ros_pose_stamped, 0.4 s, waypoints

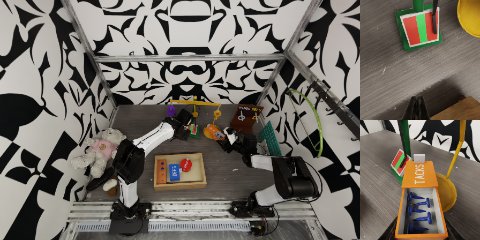R 362 -196 108, 71 59 -39, 65 -76 2, 48. L 368 37 138, 37 -20 -91, -45 -89 1, 0. Camera -123 63 903, 62 -1 -78, -1 -100 0
right_pose: {position: {x: 0.3622, y: -0.1956, z: 0.1075}, orientation: {x: -0.782, y: -0.291, z: -0.519, w: 0.183}}
right_gripper: {position: 0.0481}
left_pose: {position: {x: 0.3679, y: 0.0369, z: 0.1383}, orientation: {x: 0.950, y: -0.225, z: 0.207, w: 0.056}}
left_gripper: {position: 0.0000}

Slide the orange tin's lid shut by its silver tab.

right_pose: {position: {x: 0.3516, y: -0.1427, z: 0.1121}, orientation: {x: -0.711, y: -0.411, z: -0.497, w: 0.281}}
right_gripper: {position: 0.0373}
left_pose: {position: {x: 0.3743, y: 0.0366, z: 0.1406}, orientation: {x: 0.950, y: -0.219, z: 0.216, w: 0.055}}
